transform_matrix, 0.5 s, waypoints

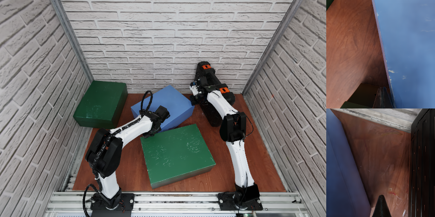R 593 -148 84, 46 17 -87, 33 -94 -1, 0. L 341 150 107, 37 22 -90, 49 -87 -1, 0. Camera -121 73 883, 63 -1 -78, 0 -100 1
right matrix: 0.823 0.334 0.460 0.593 0.287 -0.942 0.172 -0.148 0.491 -0.009 -0.871 0.084; gripper: 0.000
left matrix: 0.787 0.494 0.370 0.341 0.444 -0.869 0.217 0.150 0.429 -0.006 -0.903 0.107; gripper: 0.000

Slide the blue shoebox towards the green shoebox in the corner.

right matrix: 0.817 0.381 0.434 0.561 0.303 -0.922 0.239 -0.110 0.491 -0.064 -0.869 0.091
left matrix: 0.770 0.449 0.454 0.365 0.446 -0.887 0.122 0.150 0.457 0.109 -0.883 0.116
